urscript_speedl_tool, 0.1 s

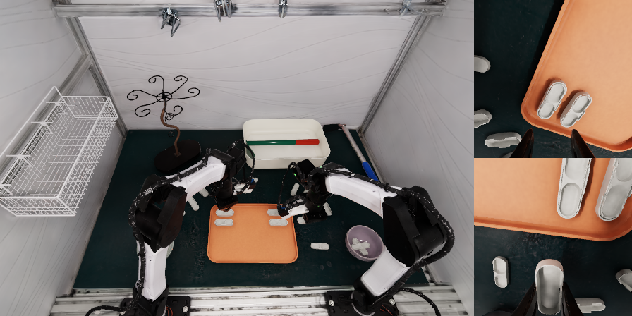R 254 802 407, 2 100 -3, -11 3 99, 23. L -38 790 453, 1 100 1, 41 1 -91, 38. Camera 865, 1 76 65, 100 -1 0

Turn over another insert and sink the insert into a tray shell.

speedl(in_tool([0.063, -0.015, -0.001, 0.00, -0.01, 0.04]), a=5) # right
rq_move(207) # right
speedl(in_tool([0.050, -0.061, 0.002, 0.00, 0.04, -0.67]), a=5) # left
rq_move(148) # left
